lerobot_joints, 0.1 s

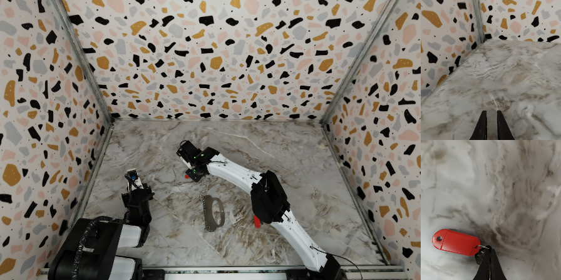R joints 48 149 133 -53 15 -4, 418 106 21, 43 9 -90, 71 -65 28, 2. L joints -8 80 7 57 -30 -3, 322 347 96, 89 39 -24, 38 -92 -9, 12. Camera -115 75 875, 64 -2 -77, -1 -100 2
{"right_j1.pos": 48.4, "right_j2.pos": 149.3, "right_j3.pos": 133.4, "right_j4.pos": -52.9, "right_j5.pos": 15.2, "right_j6.pos": -4.3, "right_grip.pos": 2, "left_j1.pos": -8.1, "left_j2.pos": 79.7, "left_j3.pos": 6.8, "left_j4.pos": 56.7, "left_j5.pos": -29.8, "left_j6.pos": -2.7, "left_grip.pos": 13}

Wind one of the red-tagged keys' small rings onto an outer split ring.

{"right_j1.pos": 48.2, "right_j2.pos": 147.7, "right_j3.pos": 130.9, "right_j4.pos": -51.5, "right_j5.pos": 13.9, "right_j6.pos": -5.3, "right_grip.pos": 0, "left_j1.pos": -8.1, "left_j2.pos": 79.7, "left_j3.pos": 6.8, "left_j4.pos": 56.7, "left_j5.pos": -29.8, "left_j6.pos": -2.7, "left_grip.pos": 12}
